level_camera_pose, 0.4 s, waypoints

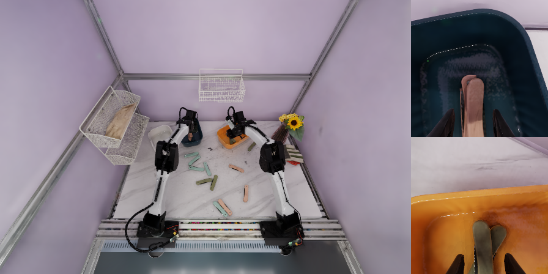R 176 832 697, -23 86 46, 87 -2 49, 39. L -111 820 741, -4 79 61, 100 2 4, 39. Camera 885, 0 78 63, 100 0 0
R544708424477586546587498549039 L472705435496579561600502504039

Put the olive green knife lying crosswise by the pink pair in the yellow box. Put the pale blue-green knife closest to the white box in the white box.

R534684406464585539569497572040 L472689417508589544587515454040
